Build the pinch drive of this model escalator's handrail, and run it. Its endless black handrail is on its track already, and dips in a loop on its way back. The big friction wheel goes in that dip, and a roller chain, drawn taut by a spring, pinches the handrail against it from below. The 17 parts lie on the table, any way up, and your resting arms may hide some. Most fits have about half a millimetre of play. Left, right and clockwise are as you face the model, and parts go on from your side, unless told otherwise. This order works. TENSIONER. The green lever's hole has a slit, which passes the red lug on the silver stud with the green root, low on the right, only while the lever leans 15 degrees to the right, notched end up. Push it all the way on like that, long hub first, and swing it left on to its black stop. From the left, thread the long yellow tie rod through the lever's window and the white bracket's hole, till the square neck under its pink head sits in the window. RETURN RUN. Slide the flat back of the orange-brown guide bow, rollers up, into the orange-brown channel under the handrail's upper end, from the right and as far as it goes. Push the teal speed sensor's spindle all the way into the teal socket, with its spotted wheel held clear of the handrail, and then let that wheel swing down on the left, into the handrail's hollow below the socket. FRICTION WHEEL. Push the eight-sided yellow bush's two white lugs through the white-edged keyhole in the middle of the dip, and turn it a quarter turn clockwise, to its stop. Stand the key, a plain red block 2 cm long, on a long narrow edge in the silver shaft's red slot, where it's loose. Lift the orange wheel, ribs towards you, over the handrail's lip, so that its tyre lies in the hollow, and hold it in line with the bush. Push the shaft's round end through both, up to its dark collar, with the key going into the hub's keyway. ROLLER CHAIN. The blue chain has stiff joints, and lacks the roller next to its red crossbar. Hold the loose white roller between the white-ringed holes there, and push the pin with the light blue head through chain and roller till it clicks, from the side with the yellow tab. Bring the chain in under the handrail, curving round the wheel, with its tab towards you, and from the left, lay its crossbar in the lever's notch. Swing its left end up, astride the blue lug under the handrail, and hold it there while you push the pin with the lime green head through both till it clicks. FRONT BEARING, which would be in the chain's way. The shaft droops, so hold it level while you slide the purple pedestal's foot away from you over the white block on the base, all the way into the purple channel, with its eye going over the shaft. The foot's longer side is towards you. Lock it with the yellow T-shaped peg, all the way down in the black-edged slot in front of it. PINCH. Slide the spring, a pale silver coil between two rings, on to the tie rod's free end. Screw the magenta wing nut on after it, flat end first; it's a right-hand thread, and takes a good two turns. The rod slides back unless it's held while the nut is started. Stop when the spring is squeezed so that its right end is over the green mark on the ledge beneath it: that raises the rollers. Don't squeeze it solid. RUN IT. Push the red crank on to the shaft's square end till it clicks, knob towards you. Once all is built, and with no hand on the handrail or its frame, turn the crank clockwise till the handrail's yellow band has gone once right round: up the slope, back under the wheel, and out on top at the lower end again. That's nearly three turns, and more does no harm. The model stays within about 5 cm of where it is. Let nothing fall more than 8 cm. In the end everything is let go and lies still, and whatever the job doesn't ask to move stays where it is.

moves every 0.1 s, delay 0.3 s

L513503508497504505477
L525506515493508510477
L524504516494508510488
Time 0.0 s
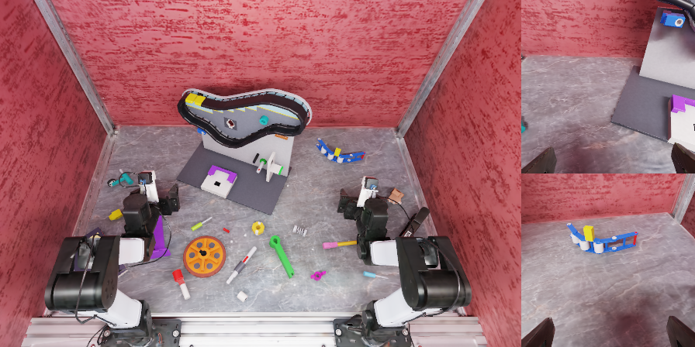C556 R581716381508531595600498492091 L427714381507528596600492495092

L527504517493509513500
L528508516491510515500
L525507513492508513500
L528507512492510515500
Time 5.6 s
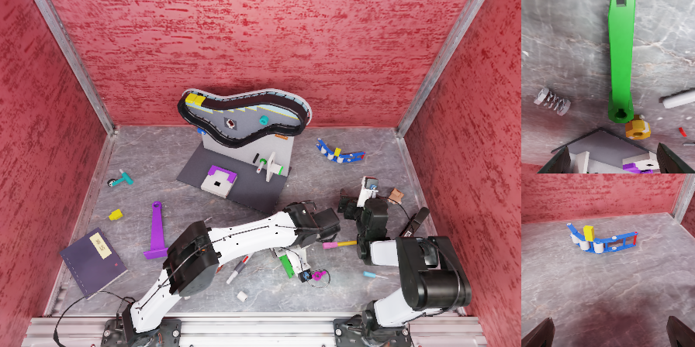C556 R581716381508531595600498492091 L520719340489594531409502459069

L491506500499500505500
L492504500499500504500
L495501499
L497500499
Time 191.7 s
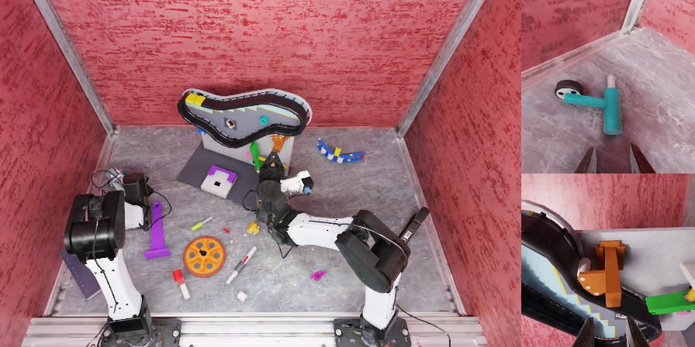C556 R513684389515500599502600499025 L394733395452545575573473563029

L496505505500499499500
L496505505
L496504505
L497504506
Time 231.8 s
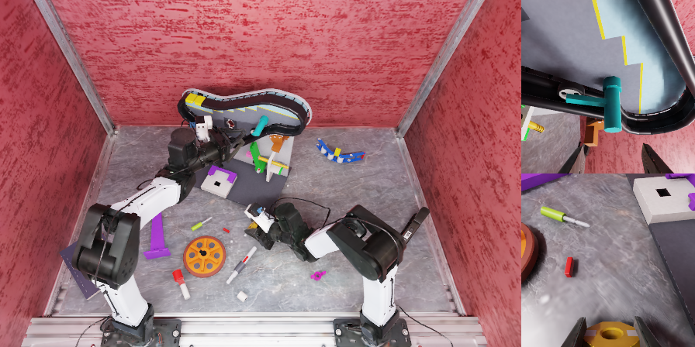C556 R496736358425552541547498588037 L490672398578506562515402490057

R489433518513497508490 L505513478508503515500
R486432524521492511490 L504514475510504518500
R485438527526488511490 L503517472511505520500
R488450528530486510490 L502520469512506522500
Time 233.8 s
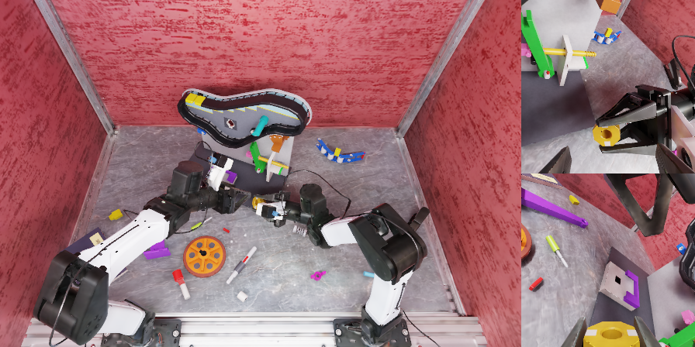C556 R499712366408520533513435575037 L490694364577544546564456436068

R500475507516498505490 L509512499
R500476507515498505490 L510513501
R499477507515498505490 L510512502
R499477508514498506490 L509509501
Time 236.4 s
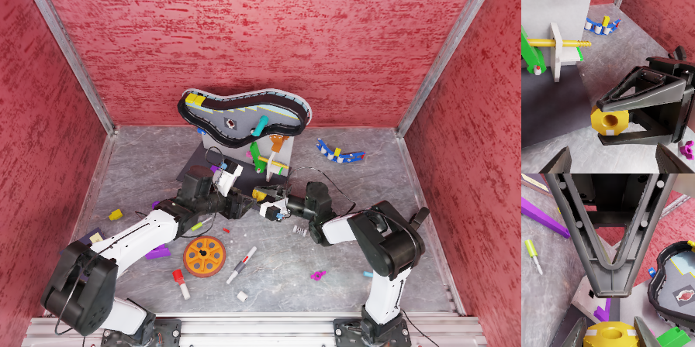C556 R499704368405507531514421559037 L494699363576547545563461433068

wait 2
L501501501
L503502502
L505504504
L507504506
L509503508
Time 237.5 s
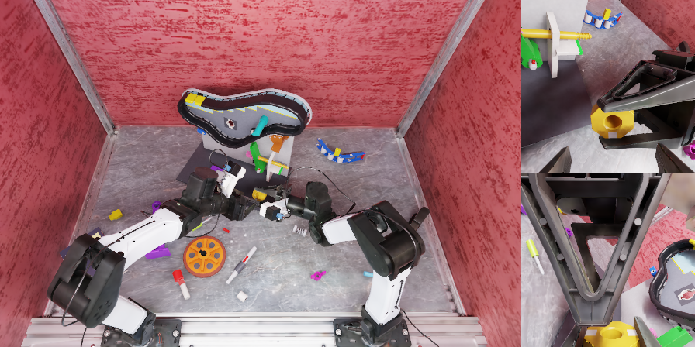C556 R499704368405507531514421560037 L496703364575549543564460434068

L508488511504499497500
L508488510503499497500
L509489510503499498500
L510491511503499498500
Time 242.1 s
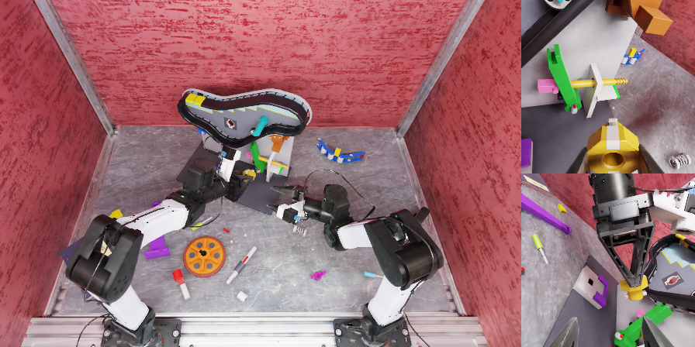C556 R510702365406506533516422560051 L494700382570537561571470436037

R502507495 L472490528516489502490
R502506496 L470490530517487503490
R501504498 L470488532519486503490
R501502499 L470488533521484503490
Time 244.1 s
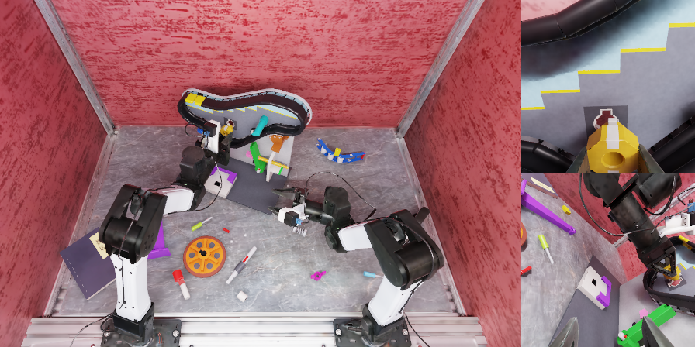C556 R511703363405507531514421560051 L476690417541496591591501459037

L496506502
L496506502
L496506502
L497505501
L498503501
L499501500
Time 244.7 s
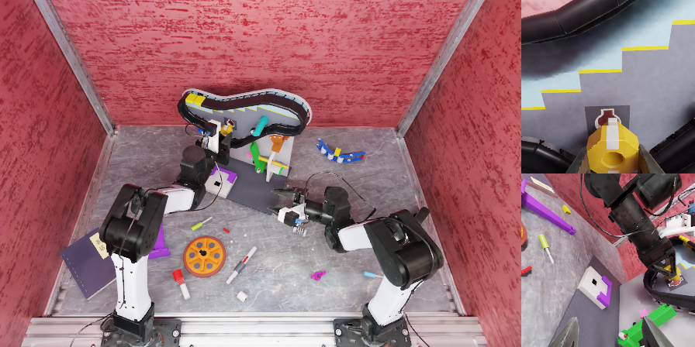C556 R511703363405507531514421560051 L476690418540496592592502460037

hold
hold
hold
L500500502
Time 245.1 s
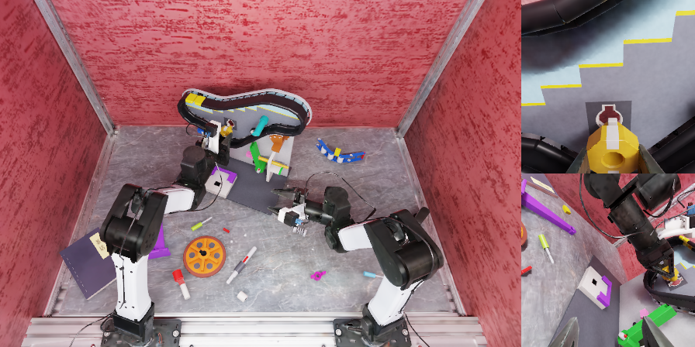C556 R511703363405507531514421560051 L476692418540498592592502460037

L499501503500500499490
L500501505501499499490
L500500505
L501498504
L500495504
L501494503
L501495503
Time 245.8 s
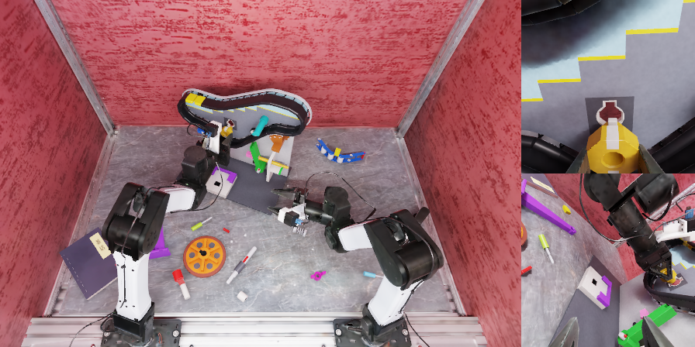C556 R511703363405507531514421560051 L476693419539498592592502461037

L501496502
L501497502
L500497502
L500497502
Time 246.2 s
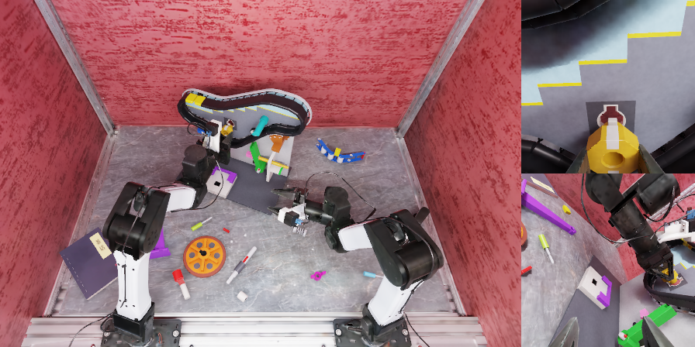C556 R511703363405507531514421560051 L476693420539498592592502461037

L501498502
L501498502
L501498502
L500498502
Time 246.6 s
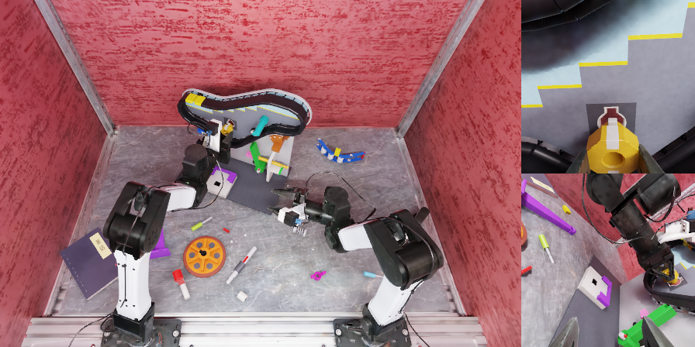C556 R511703363405507531514421560051 L476692420539497592592502461037

hold
hold
L501500501
hold
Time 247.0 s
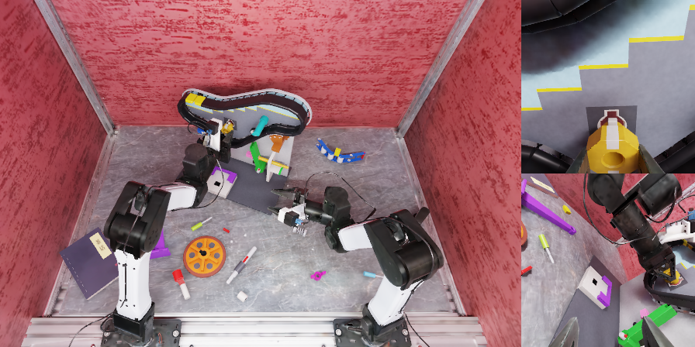C556 R511703363405507531514421560051 L477692421539497592592502461037

L501500501
L501500501
L501500502
hold
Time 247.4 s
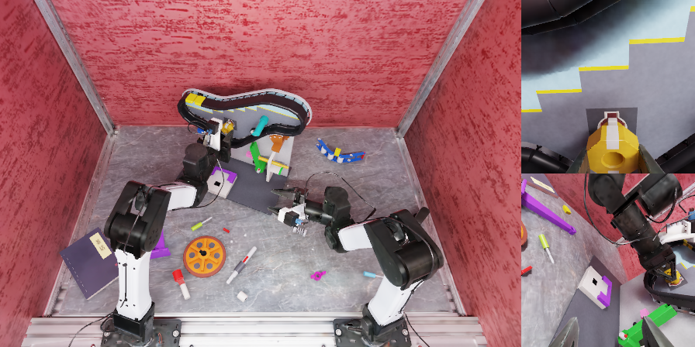C556 R511703363405507531514421560051 L477692421539497592592502461037

hold
L500502501
L500502501
L500502501
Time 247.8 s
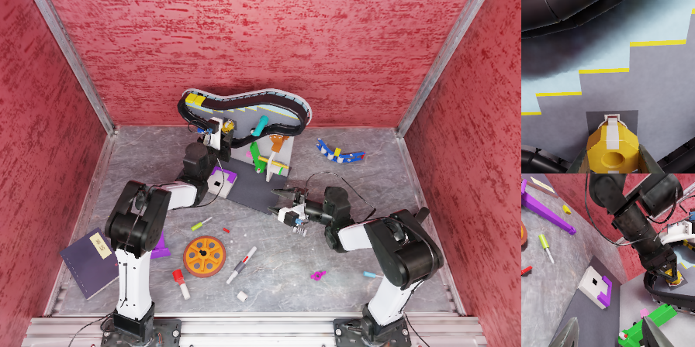C556 R511703363405507531514421560051 L477691421539496592592502461037

L501501501
hold
L501500501
L500500501
L500500502
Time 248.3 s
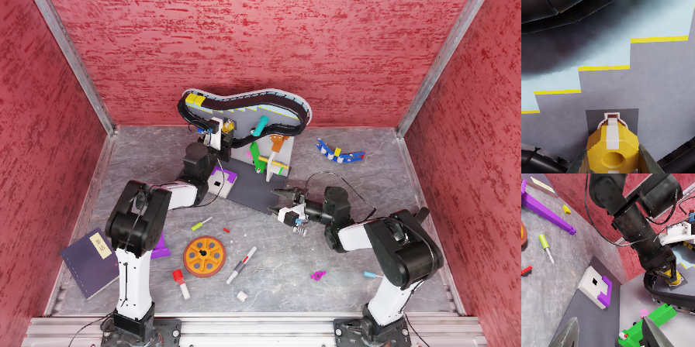C556 R511703363405507531514421560051 L477692422539497592592502461037

hold
hold
L501500501
L501500501
L501500502
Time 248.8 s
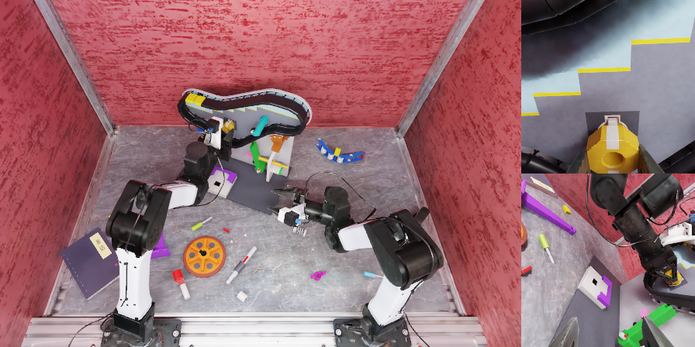C556 R511703363405507531514421560051 L477692422539496592592502461037

hold
hold
L500500501
hold
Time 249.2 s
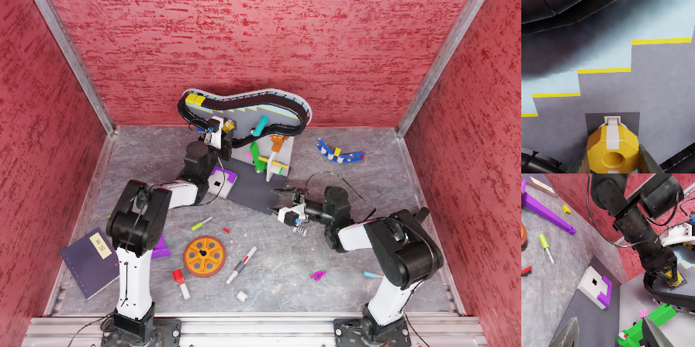C556 R511703363405507531514421560051 L477692423539497592592502461037

L500500502
L500500502
L501500503
L501500503
L501500504
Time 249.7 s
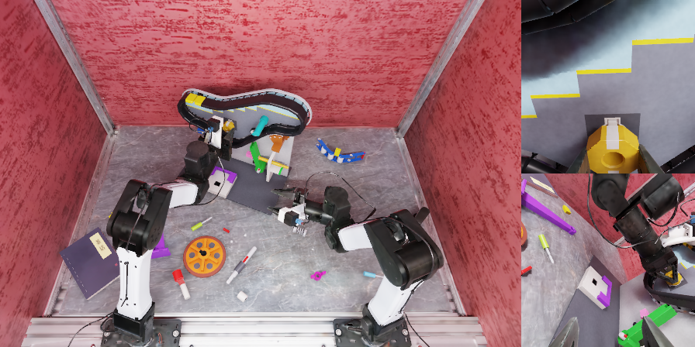C556 R511703363405507531514421560051 L477692423539497592592502461037

L501500504
L501500504
L501500504
L501500503
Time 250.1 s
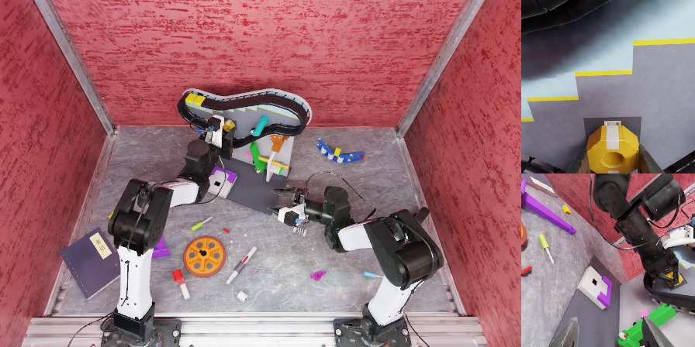C556 R511703363405507531514421560051 L478692424539497592592502461037

L501500503
L501500503
L500500504
L500500500
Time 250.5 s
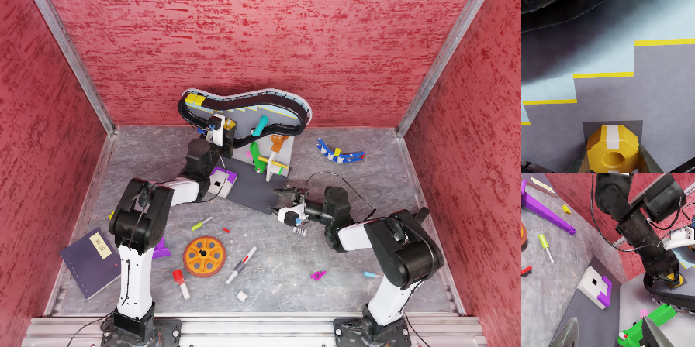C556 R511703363405507531514421560051 L478692425539497592592502461037

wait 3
L499500500502499508490
L499500500504499515490
L499500500507498521490
L499500501509498526490
L499500501510498528490
L499500501510498529490
L498500501511498529490
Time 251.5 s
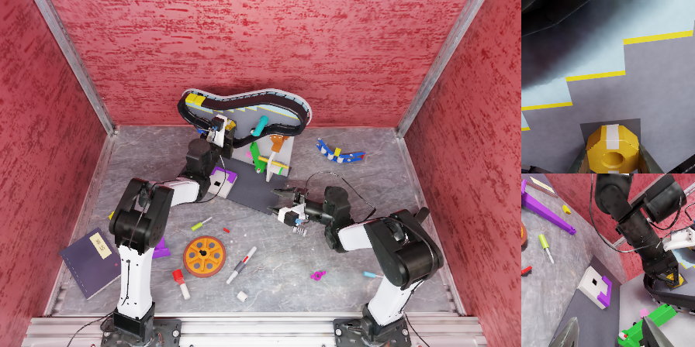C556 R511703363405507531514421560051 L478692425539497592591513462037

L498500501511498529490
L498500501511498529490
L498500501511498529490
L497500501511498529490
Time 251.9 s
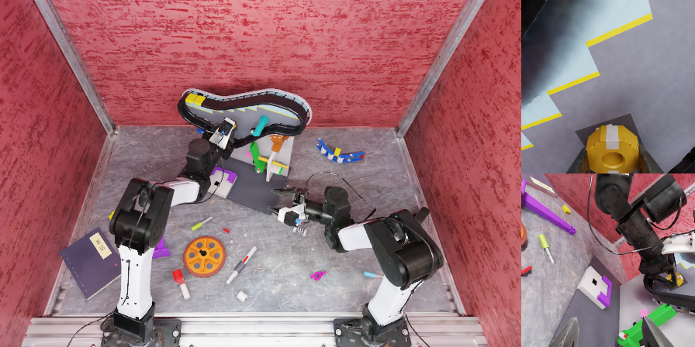C556 R511703363405507531514421560051 L478692425540497592585539464037

L497500501511498529490
L497500501511498529490
L498500501511499529490
L498500501511499529490
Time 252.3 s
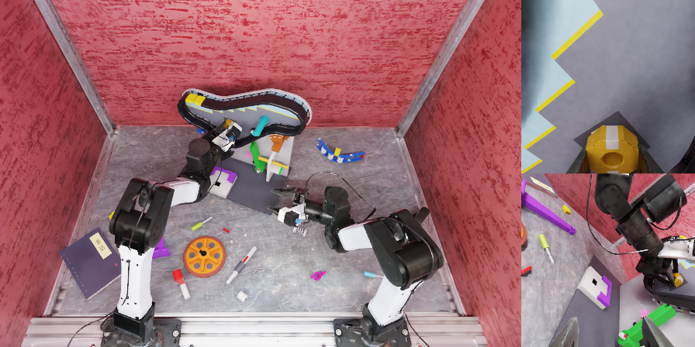C556 R511703363405507531514421560051 L478692425540498592571563470037

L498500500511499529490
L499500500511499529490
L499500500511499529490
L499500500511499528490
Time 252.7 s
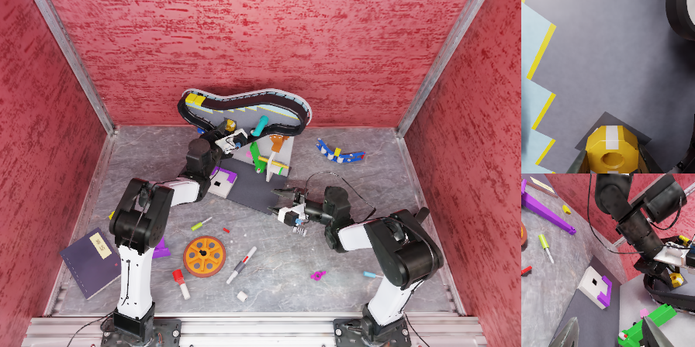C556 R511703363405507531514421560051 L478693425540499592552583478037

L499500500511499528490
L498500500510499526490
L499500500509499523490
L499500500507500520490
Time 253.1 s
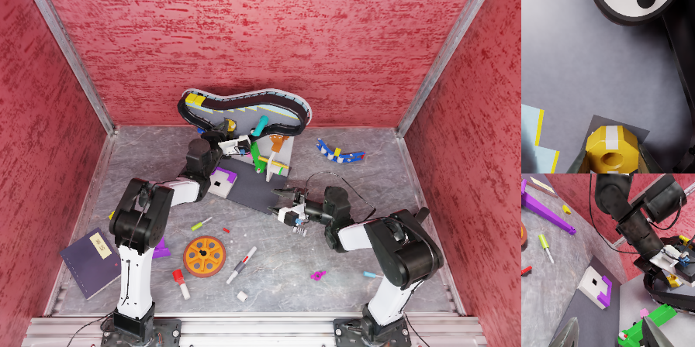C556 R511703363405507531514421560051 L478693425540500592529595487037

L499500500507500518490
L499500500506500516490
L499500500505500514490
L499500500505500513490
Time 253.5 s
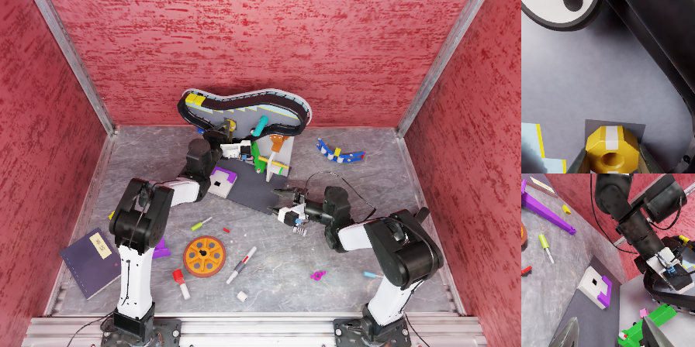C556 R511703363405507531514421560051 L477693425540501592511599495037

L499500500504500512490
L499500500504500512490
L499500500504500512490
L498500500503500510490
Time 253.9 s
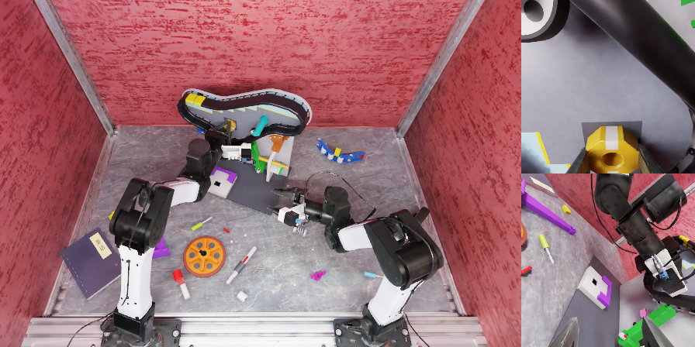C556 R511703363405507531514421560051 L477693425540501592498600500037

L500500500500500500490
hold
hold
hold
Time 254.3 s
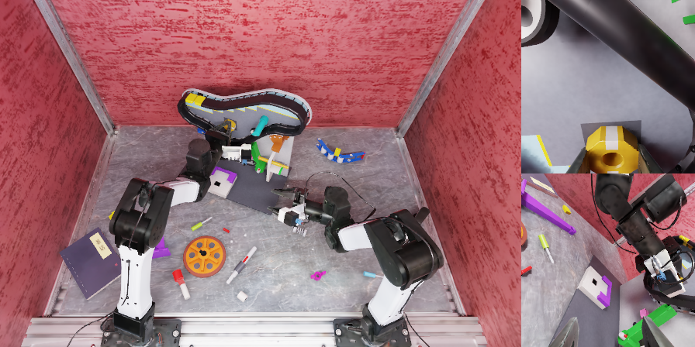C556 R511703363405507531514421560051 L477693425540501592494600502037

L500500500500500501514
L500500500500500501511
L500500500500500501510
hold
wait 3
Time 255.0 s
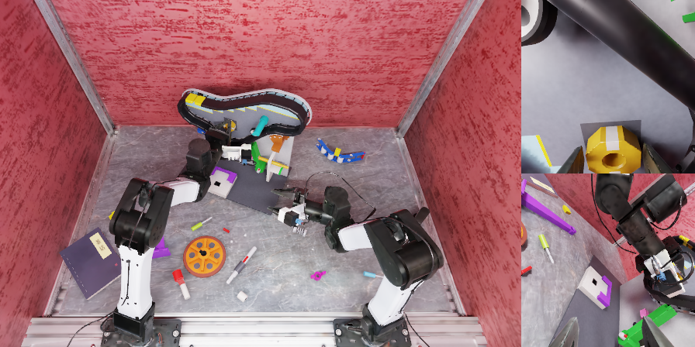C556 R511703363405507531514421560051 L477693425539501592493600502048

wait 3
L495499486
L489500472
L484501469494499494500
L483499473489499489500
L484492484487497484500
L484493489484496482500
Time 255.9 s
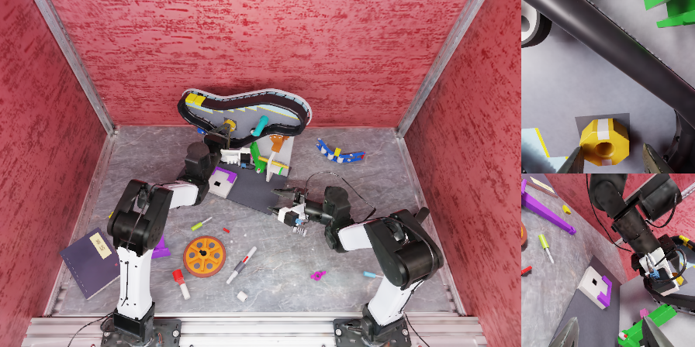C556 R511703363405507531514421560051 L476695421539504592492600499048

L486499491481495481511
L486506490479495480511
L490508488478494480506
L494506485478495480500
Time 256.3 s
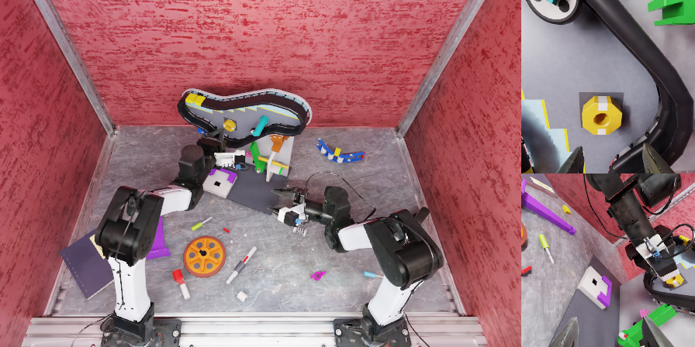C556 R511703363405507531514421560051 L472695417538510592505599487050

L499503481478495480500
L503501477479495480500
L508500473479495480500
L514500469478495480500
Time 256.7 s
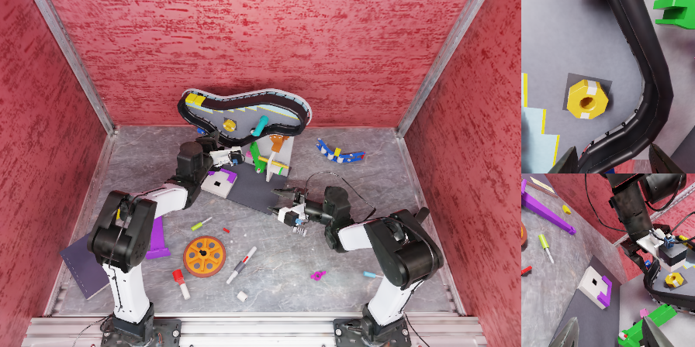C556 R511703363405507531514421560051 L470698414536523590522592468058

L522502462477497481500
L525503457477497481500
L525503455478497483500
L524504453478497485500
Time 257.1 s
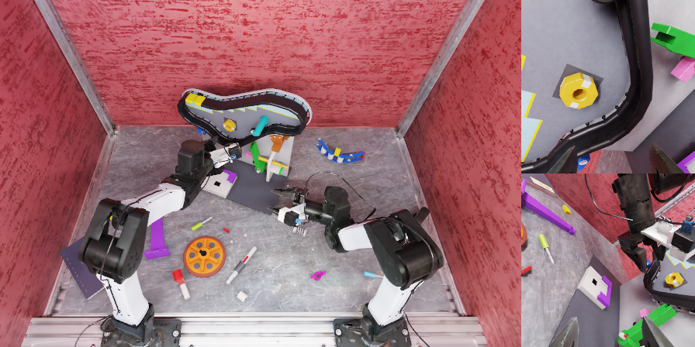C556 R511703363405507531514421560051 L471698409536533587538580454058

L519506459481497488500
L517508458481497490500
L516509456482497491500
L517507453482498491500
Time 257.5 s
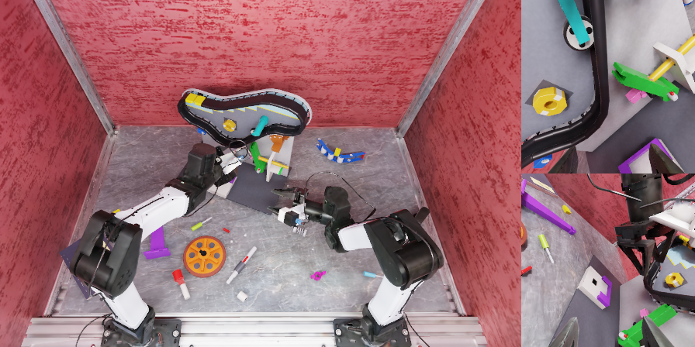C556 R511703363405507531514421560051 L482696396542544579551561439058

L516507451482498491500
L514507451481497492500
L512509450481496493500
L509512449480496495500
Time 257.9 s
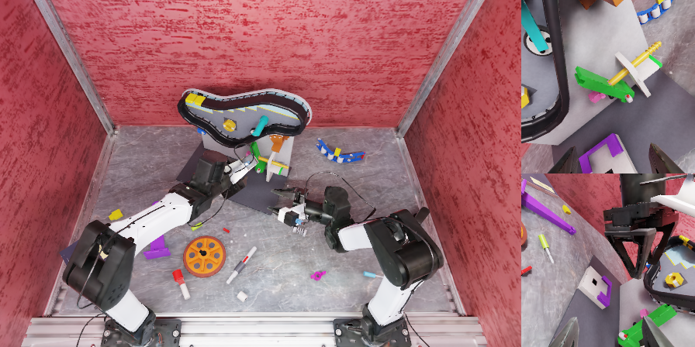C556 R511703363405507531514421560051 L488698386546552573556547432058

L506514448480495496500
L504516450480495497500
L500518450480494499500
L498520449479493500500
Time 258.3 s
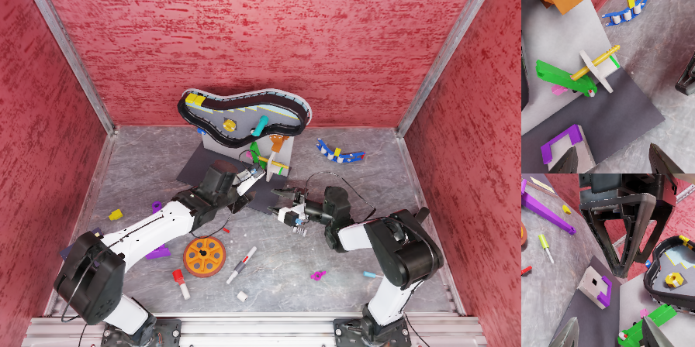C556 R511703363405507531514421560051 L495698371549560563560529425058

L495520452481493501500
L491522452481492503500
L488524452480491505500
L487523457482491505500
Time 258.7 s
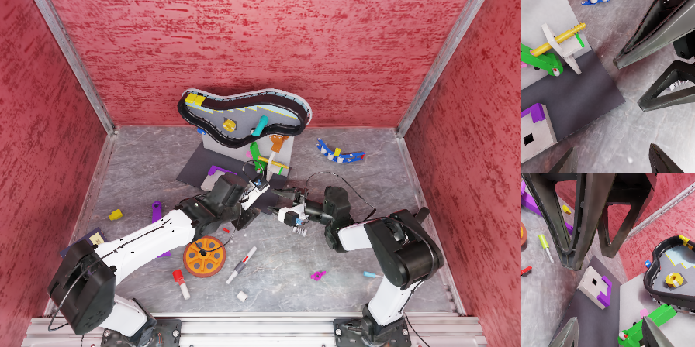C556 R511703363405507531514421560051 L498702357549570552563514423058

L484524457482491507500
L481526457482490509500
L481523462485491509500
L478524460485490511500
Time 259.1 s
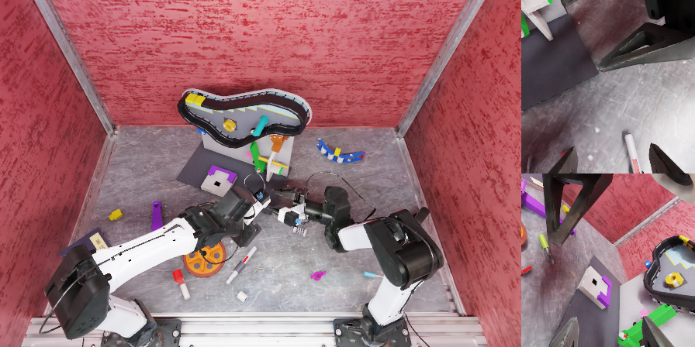C556 R511703363405507531514421560051 L498708344544580542567502426058

L475523460486490512500
L476521464487491512500
L475521469489491512500
L476521474491492511500
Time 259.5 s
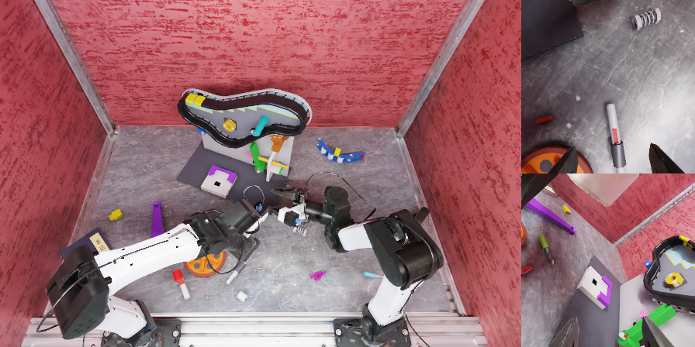C556 R511703363405507531514421560051 L495713334535588532572497431058

L478522477492493511500
L481518482494495509500
L485518489496496507500
L487518493497497506500
